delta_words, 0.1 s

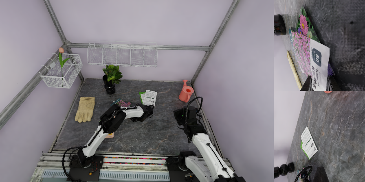R 291 710 415, -4 60 80, 38 75 -55, 0. L -56 848 487, -57 59 57, 40 80 -44, 22. Camera 867, 2 76 65, 100 -2 0

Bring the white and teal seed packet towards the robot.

R right 0 tipaway 0 L left 1 down 10 near 3 tipnear 1 ccw 1 tipright 2 close 10
